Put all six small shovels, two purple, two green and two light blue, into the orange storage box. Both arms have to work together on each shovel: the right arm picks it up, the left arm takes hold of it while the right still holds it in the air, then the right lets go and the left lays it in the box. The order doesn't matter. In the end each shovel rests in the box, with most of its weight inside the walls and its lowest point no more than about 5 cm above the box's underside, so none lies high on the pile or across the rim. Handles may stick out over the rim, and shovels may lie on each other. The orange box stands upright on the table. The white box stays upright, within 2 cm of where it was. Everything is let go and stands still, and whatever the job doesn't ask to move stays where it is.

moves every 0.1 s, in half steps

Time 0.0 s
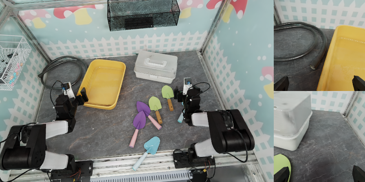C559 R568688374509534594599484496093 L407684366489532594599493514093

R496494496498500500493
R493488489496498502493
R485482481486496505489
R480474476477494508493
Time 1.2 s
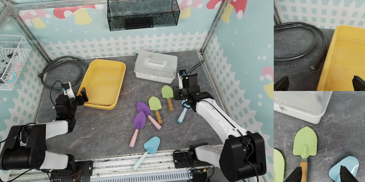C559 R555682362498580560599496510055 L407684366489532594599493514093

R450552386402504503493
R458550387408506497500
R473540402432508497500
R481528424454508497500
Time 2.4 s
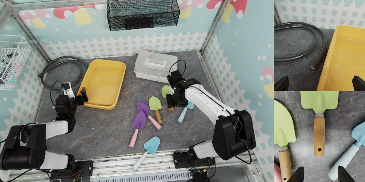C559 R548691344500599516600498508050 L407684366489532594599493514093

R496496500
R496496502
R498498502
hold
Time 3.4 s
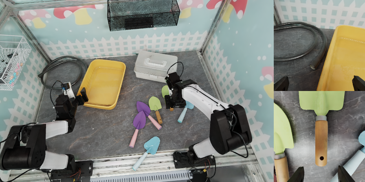C559 R547699345501599514600498508050 L407684366489532594599493514093

R501574514
R501550516508502503500
R501526514508502503500
R503518508
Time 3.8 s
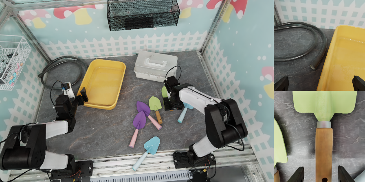C559 R546705347500599515600498508050 L407684366489532594599493514093

R506516502
R508516497
R509514493498502500489 L502488500
R509514493498502500490 L502478500
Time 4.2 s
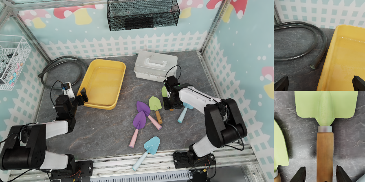C559 R546705348500599517600499508043 L407684365489533594599493514093

R509514491498502500487 L514452497503508486500
R511516491498502500492 L528424496506514474500
R509512493498500500463 L549418494507522458500
R504504498500500500467 L561430488504528448500
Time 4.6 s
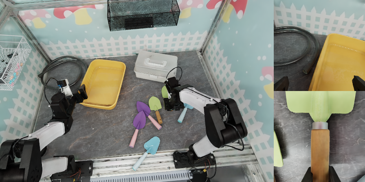C559 R547707347500599515600499507022 L411673365499529596598481507093

R498480500500498500478 L569458483494534441500
R496462496500498500478 L576470481488536439500
R477408492509506515478 L584468480489538437490
R456356493522514528490 L588462478489538437490
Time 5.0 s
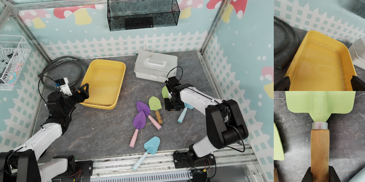C559 R547703345498599515600501505022 L421669362522529593589454494086

R428330497536522553490 L594462477486538439487
R404334497541528573490 L596460477484538439492
R388368492532526587490 L602462475482540441489
R376394493525522596490 L602462473480540442492
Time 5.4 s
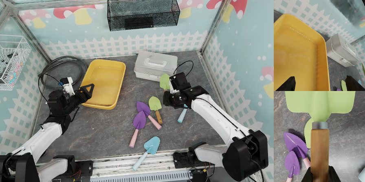C559 R534680344470588537594534496022 L434666359545527585570430486071

R362416496518512604490 L604464472476540444488
R354416501516506609490 L606468472474540444492
R347410511514498609490 L610476474468540447489
R345402515514490607490 L610480474466538449492
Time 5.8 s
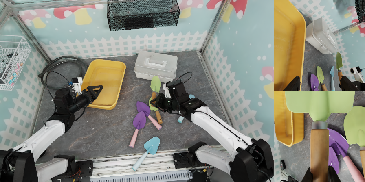C559 R515678341437567539569572490022 L451665355567525570546412487057

R348404517515484599490 L616476474467538451491
R354410515513478593490 L618472475469536454495
R371418511512478579490 L608476478473532460500
R387416508515478569490 L596474483476528466500
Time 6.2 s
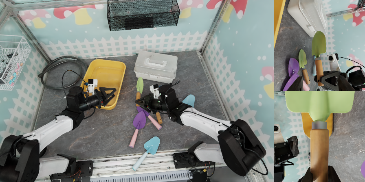C559 R494677342415542532540591489022 L469667350582522552527404499050

R415412506520484556490 L567472491486520475500
R437418505521486546490 L548472498491514481500
R462426503522492534490 L526472500499508488500
R476438502520494524490 L518474501503506490500
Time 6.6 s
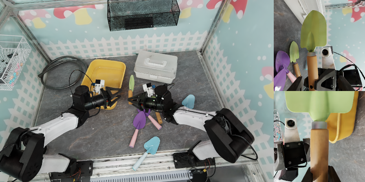C559 R486673343408527529525596491022 L476666349586520546519402505050

R484448499519496517490 L510476501504504494500
R488456499515496513490 L510478501504504494500
R488460497515496511490 L510482501504504496500
R488464497513496511490 L508480501506504496500
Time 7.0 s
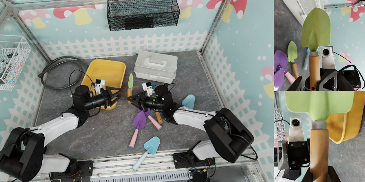C559 R485671343407523529522597494022 L476665349587518546518402505050

R490466497513496509490 L506484502506504496500
R494474500510498507490 L504490502
R498482502508500505490 L502496500
R498488502
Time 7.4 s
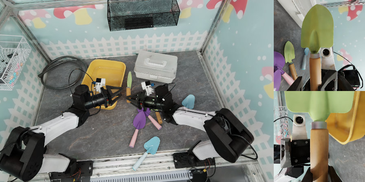C559 R484668343406519528519598498022 L477664350588516545517401503050

R500490500
R500494500
hold
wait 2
L515508515498496500500
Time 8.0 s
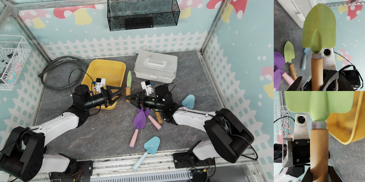C559 R484667342406518528519598499022 L477664350588516545516401503050

L532516528496494500500
L545522539494492502500
L545522545496488502500
L531512538498488500500
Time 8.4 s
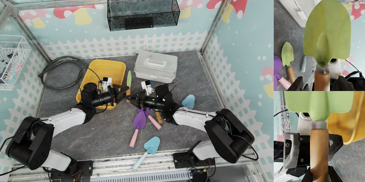C559 R484667342406518528518598499022 L485667353588518543517402506050

L518506531500488500500
L504502522502490500500
L501500516502492500500
L499502512502494500460
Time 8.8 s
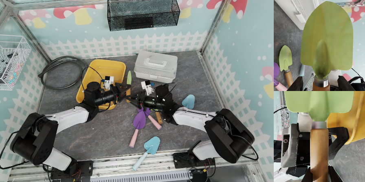C559 R484667342406518528519598499022 L487667356587517545516401505041

L499504510500494502460
L497504508500494502469
L497502508500494502479
L498502504500496502479
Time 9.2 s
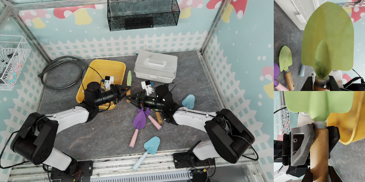C559 R484667342406518529519598499022 L487667356587517546516401505022

L498502500500498500479
L498502498
L498502494
R500502500498500500528 L498502494
R500502500498500500528 L500502496
R519500491498500500524 L486504505500496504490
R535498483 L471504514501496508490
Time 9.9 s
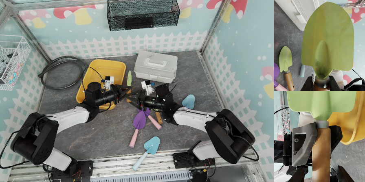C559 R485665342406517529518598501049 L487668356587518547517402506022

R547502465485500489500 L449508532506490527490
R550518450468500478500 L432508549515484545490
R541530437454500465500 L425512559517482565490
R531548430443500454500 L426514557519484576490
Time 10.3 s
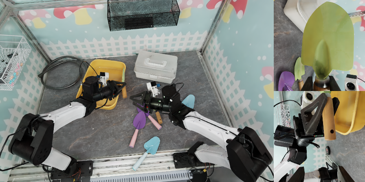C559 R491661335407525528524597493049 L479669365577532555536407504022

R522562425438504439500 L428524553516490585490
R520574417435506427500 L426538547509494591490
R521586407438510411500 L427550545501500594490
R525592402443514398500 L427566543495504596490
